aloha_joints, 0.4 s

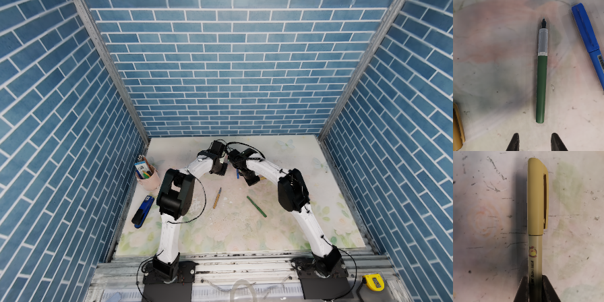R joints 37 144 126 -77 21 107, 407 -79 36, 14 -34 -93, -94 -34 -2, 10. L joints -23 124 93 -34 1 -1, 466 101 55, 37 -19 -91, -39 -92 3, 27. Camera -107 86 906, 64 -2 -77, -3 -100 0
[-0.398, 2.157, 1.618, -0.593, 0.025, -0.021, 0.30, 0.651, 2.506, 2.191, -1.349, 0.373, 1.874, 0.11]

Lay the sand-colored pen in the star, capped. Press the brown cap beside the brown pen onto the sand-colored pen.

[-0.394, 2.178, 1.617, -0.574, 0.009, 0.011, 0.30, 0.644, 2.555, 2.203, -1.349, 0.392, 1.910, 0.00]
